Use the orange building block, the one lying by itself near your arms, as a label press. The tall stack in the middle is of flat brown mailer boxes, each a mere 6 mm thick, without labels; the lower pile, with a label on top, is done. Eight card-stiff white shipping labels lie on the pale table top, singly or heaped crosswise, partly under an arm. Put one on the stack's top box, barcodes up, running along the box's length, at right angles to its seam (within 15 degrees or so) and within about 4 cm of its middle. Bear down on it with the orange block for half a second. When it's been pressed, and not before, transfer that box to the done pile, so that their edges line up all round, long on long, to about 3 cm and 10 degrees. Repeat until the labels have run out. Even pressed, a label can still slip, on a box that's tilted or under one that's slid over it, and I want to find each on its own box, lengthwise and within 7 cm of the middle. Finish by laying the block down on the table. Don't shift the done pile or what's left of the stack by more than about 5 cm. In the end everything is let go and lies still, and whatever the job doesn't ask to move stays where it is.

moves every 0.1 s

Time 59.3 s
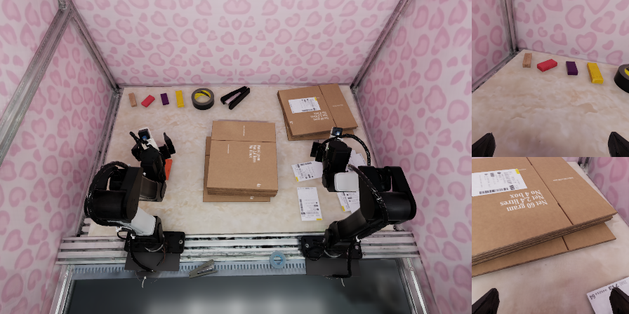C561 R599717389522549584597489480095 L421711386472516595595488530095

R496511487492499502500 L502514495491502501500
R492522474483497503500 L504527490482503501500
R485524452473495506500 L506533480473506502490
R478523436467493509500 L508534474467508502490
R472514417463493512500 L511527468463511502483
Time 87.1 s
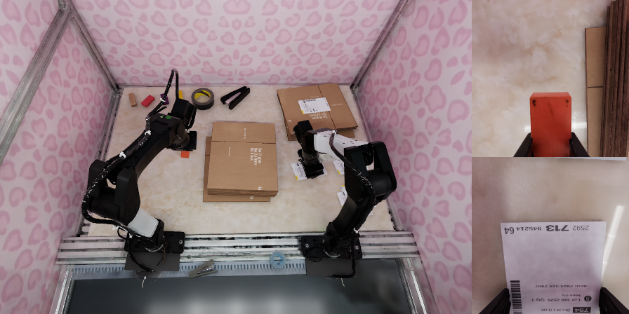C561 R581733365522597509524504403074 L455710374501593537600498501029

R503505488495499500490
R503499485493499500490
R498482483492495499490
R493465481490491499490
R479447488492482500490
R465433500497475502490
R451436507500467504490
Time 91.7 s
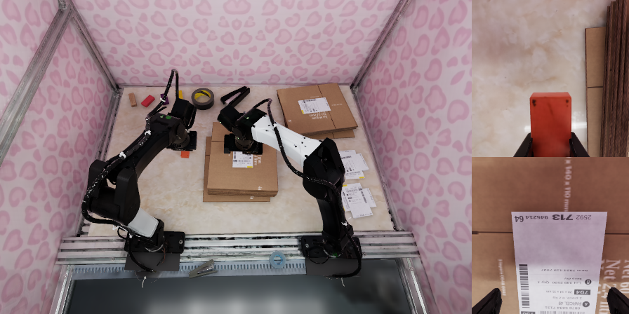C561 R510711376495598519600505501090 L455710374501593537600498501029

R516466488490498537472 L508500500500496500490
R530462495489499548477 L516501499500494500490
R543467502493499553471 L539502497500493501490
R545471503499498555482 L558503494500494501490
R544478496507496555482 L572503492499495501490
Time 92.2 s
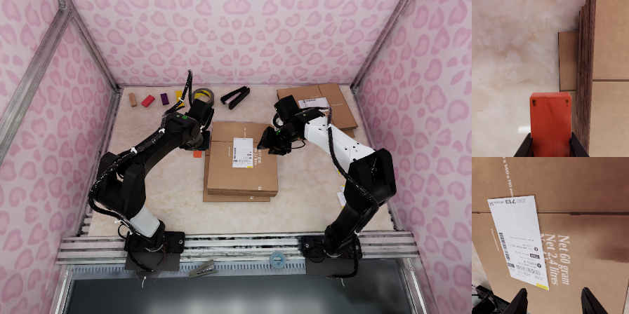C561 R532705372446584507583555489044 L469710374501593537600498502029

R546479493515495555491 L573504491499494502490
R543482494520497551490 L572504492499494502490
R541484498524499548494 L570505493499495502490
R525492502522499540500 L558509494500497502490
R513498503520498534500 L546513495500498502490
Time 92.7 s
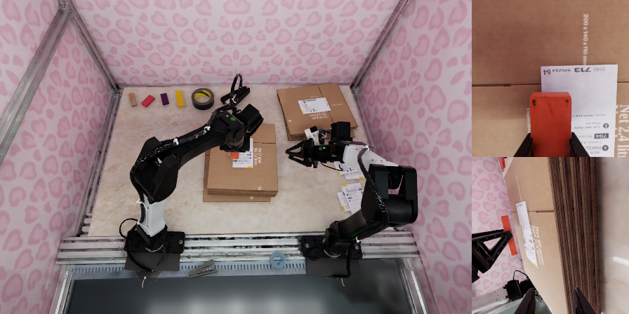C561 R552710371412542522541591490032 L503712373504592538600496500029

R499504504516497526500 L524522492498498505490
R494510502510498521500 L510527491496498506490
R491507502506500514500 L494538485492499510490
R491502503504501509500 L486546480489500513490
R489497503503500506500 L483548479487500514490
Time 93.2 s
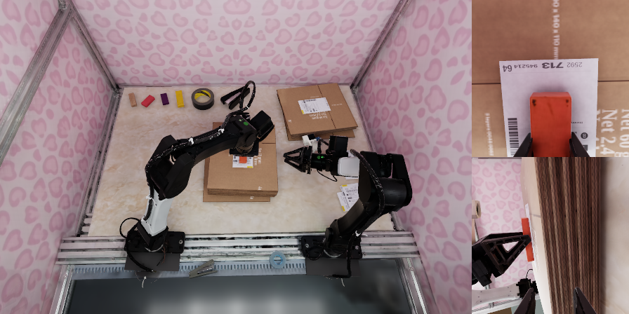C561 R550717371406524524524597494032 L508717372502593536600498500029

R487497500502499504500 L480555477486500515490
R488499497501498503500 L481554478487500515490
R492501495 L482553477487500514490
R496502495 L481553478487500514490
R498503494499500501500 L481553478487500514490
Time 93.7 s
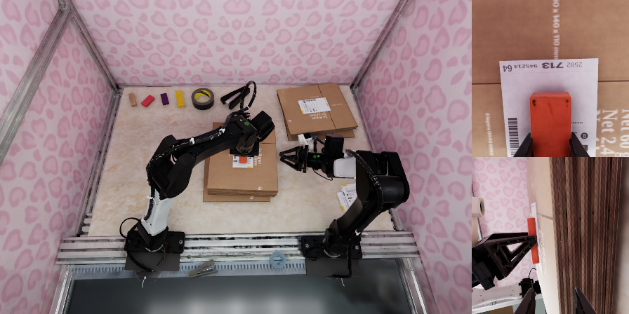C561 R546716372405522523521598495032 L508717372501593536600499500029

R499503495 L481552478487500514490
R500502495 L480552478487500514490
R500502496 L489518489495499508490
R500502495 L498484499503499501490
R500502496 L498480499502500501490
R500502496 L498478500502501501490
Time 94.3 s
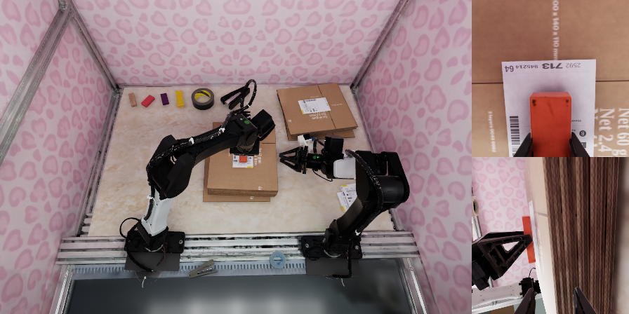C561 R546717371405522523521598494032 L509715373501593536600499500029

R500501498 L483479506502503500490
L468483511502505501490
L444487518501505501490
L432491523501505500490
L427496524501505500490
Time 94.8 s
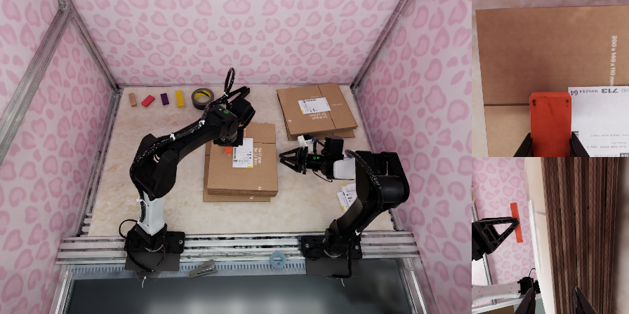C561 R546717370405522523521598495032 L491711380501593537600499501029

L429499523501505500490
L445503518501504499490
L459505514502503499490
L483511505502503499490
L498515499501502499490
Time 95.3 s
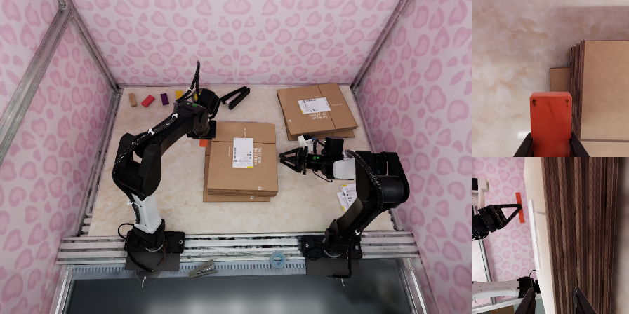C561 R546717370405522523521598495032 L470714388499593537600499504029

L505514494
L505512492499502499490
L504510492
L503506493
L503505493
